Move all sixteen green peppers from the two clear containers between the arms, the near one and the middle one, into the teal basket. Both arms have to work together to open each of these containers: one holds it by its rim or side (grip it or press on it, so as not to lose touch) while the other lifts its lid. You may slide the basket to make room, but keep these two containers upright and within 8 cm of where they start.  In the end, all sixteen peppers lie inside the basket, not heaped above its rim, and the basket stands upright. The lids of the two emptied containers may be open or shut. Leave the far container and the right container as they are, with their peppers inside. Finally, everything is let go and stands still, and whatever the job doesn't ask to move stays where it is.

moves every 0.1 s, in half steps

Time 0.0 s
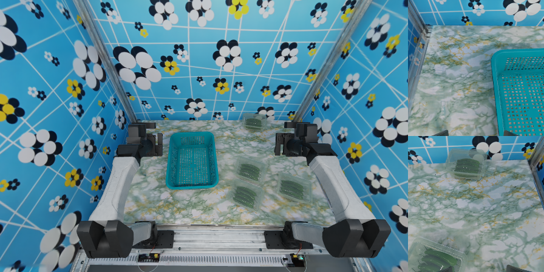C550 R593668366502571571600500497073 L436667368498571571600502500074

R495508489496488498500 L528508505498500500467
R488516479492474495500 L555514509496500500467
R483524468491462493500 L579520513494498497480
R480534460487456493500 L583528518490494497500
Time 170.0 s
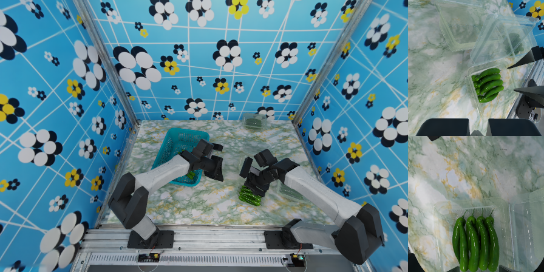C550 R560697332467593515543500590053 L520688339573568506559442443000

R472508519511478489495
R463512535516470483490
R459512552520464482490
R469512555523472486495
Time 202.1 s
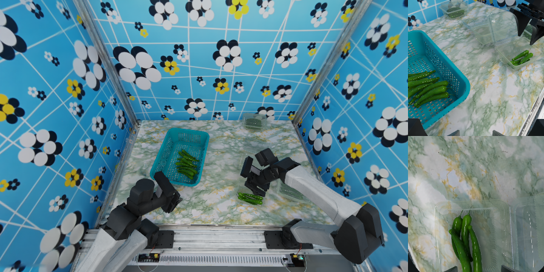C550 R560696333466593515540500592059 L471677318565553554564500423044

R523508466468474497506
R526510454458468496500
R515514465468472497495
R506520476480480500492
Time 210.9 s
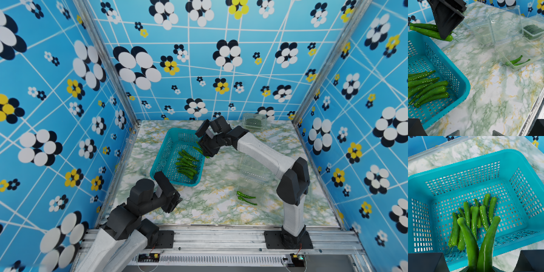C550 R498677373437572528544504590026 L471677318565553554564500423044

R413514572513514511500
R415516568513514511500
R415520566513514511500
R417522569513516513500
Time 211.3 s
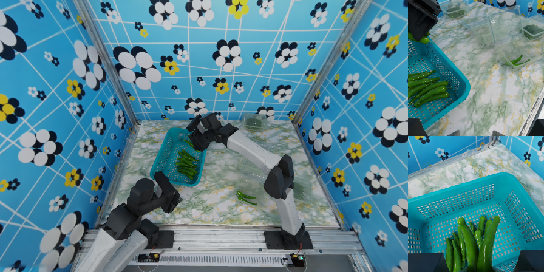C550 R487675380434567534548502588026 L471677318565553554564500423044

R419536567511516511500
R424552565509516509500
R439578553504512500500
R456602538497510492500
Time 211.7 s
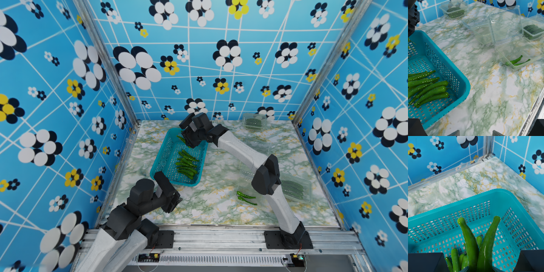C550 R477678389432561540552501586026 L471677318565553554564500423044

R473618526493506485500
R487624515492506481500
R495624506490504479500
R498620502490504479500
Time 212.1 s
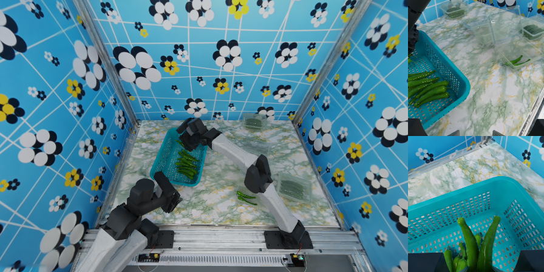C550 R473692392436566539553501585026 L471677318565553554564500423044

R498614502490502481500
R502610500490502481500
R504588498492502483500
R504570496495502486500
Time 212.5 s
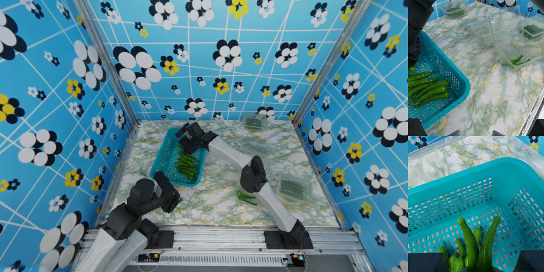C550 R473701392440571537554502584026 L471677318565553554564500423044

R504552496497502490526
R502544498499502492526
R502544498499502492517
R502544498499502492500
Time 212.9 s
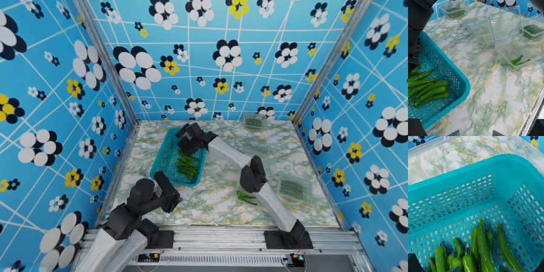C550 R473702392441571537554501584052 L471677318565553554564500423044

R502542498499502492500
R502542498497500494500
R502538500497500494500
R502488502502500500500
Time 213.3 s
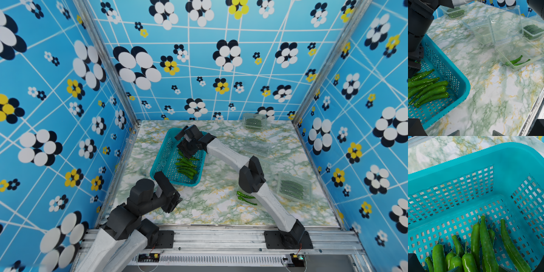C550 R473707391443574536554500584052 L471677318565553554564500423044

R497430506509500509500
R512384499513500515500
R529352493512502517500
R525352494514502519500
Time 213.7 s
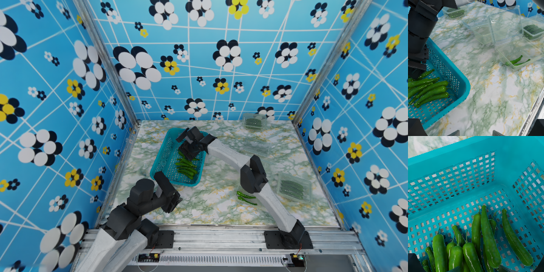C550 R476708389446576535555501584052 L471677318565553554564500423044

R505352507518500522500
R514362501516500522500
R535378487511500515500
R557394469505498509500
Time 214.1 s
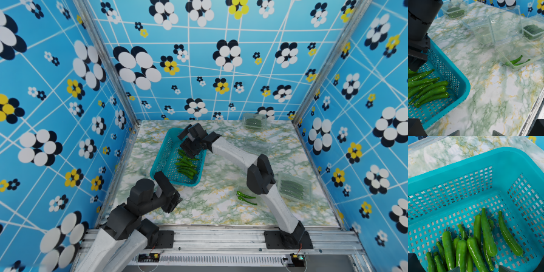C550 R480698385444574536555500584052 L471677318565553554564500423044

R565392466507496507500
R570396464507496507500
R570406462507494507500
R570418460508492505500
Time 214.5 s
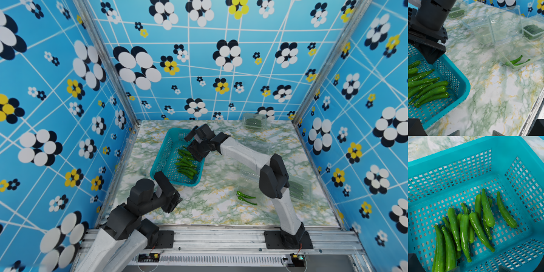C550 R491693377447578534554500584052 L471677318565553554564500423044

R568426458508492505500
R566430456506492505500
R569432454504492504500
R571436454504492504500
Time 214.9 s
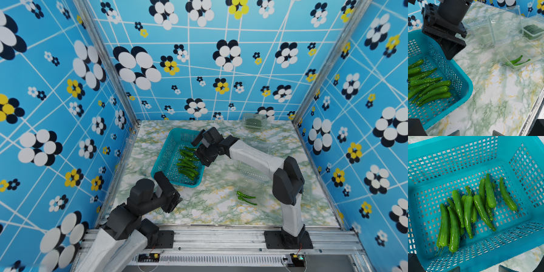C550 R501692369449580532552499585052 L471677318565553554564500423044

R573438451502492502500
R575442445502490500500
R576446443500490500500
R578450439498490498500
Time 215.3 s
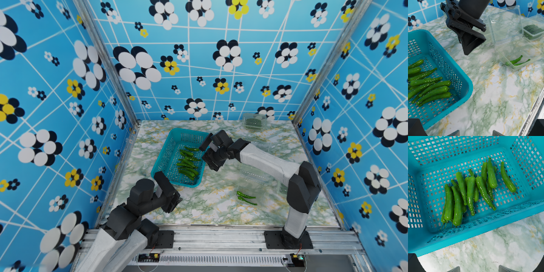C550 R511690362452582530550498586052 L471677318565553554564500423044

R580454437496492498500
R580458437496492498500
R581462433496492498500
R581464433496490496500
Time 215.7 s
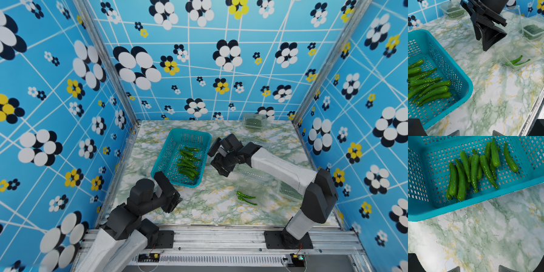C550 R522688353455585527548498587052 L471677318565553554564500423044

R581464433496490496500
R580470435494490495500
R582476435494492495500
R584484438494492495500
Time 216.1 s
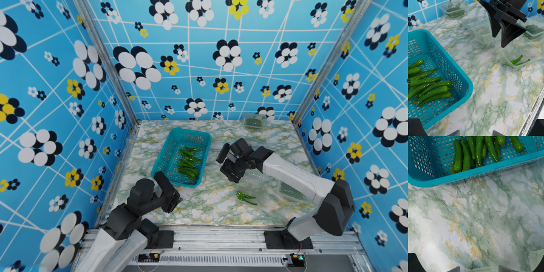C550 R533688345459588524546497589052 L471677318565553554564500423044

R584492438492492495500
R582498441492490495500
R580504443494490495500
R573508449494490495500
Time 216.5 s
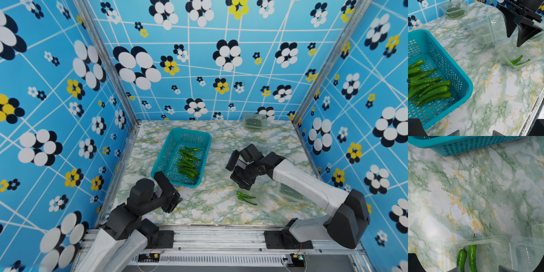C550 R546692337464591520544498590052 L471677318565553554564500423044

R562506456496490498500
R552502465498492500500
R532492475500492504500
R526490478499494506500
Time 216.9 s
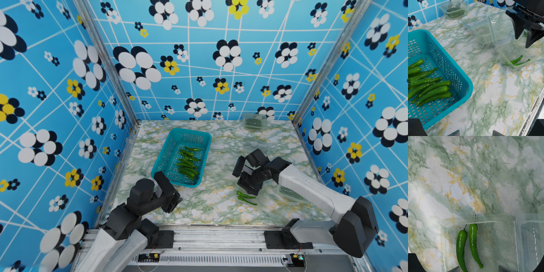C550 R553695333468593517542498591052 L471677318565553554564500423044

R522488480499494506500
R524492480499494506500
R520490480499494506500
R518488482499496506500
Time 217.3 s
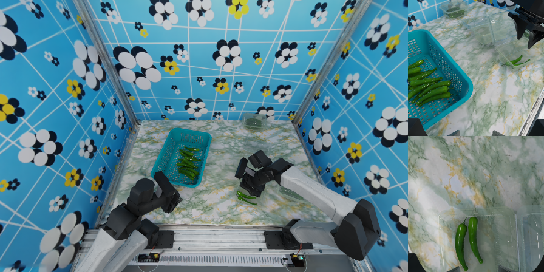C550 R556697332469594515541499591052 L471677318565553554564500423044

R516488481501496506500
R518488482501496506500
R518488482501496506500
R511486485501496506500
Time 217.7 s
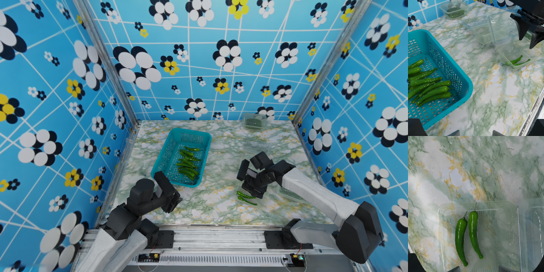C550 R558698331469594515541499591052 L471677318565553554564500423044

R507484487501496506500
R503482488501498508500
R503480488501498508500
R503480488501498508500
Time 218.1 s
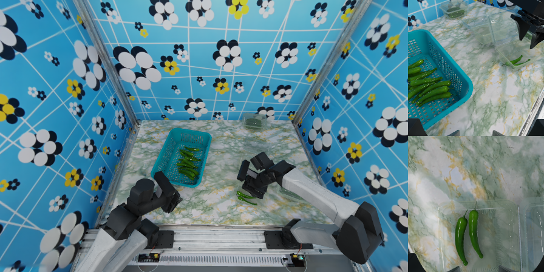C550 R559698331469594515540499592052 L471677318565553554564500423044

R503480488501498508500
R503484490499498506500
R501492492
R500498496
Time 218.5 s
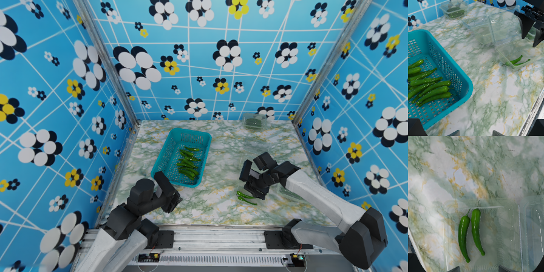C550 R559697329467593515540499592052 L471677318565553554564500423044

hold
R498498504
R498498504
R498498504
R498498504
R498498504
R498498504
R498498504
R498498504
R485504509490500501500
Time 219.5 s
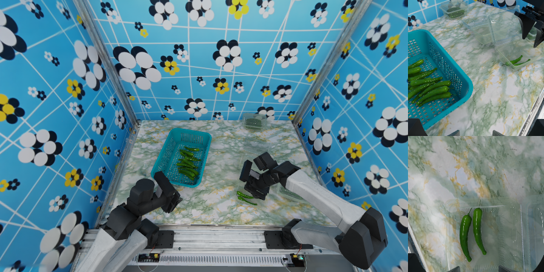C550 R559697329466593514539501592052 L471677318565553554564500423044

R473512514478498502500
R462520517466498503500
R460522514461498506500
R473526506471498505500
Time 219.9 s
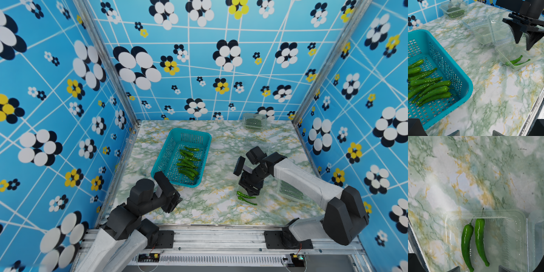C550 R554700332466594499539515591052 L471677318565553554564500423044

R486530497484498504500
R495522493494498503500
R496516496
R498516496
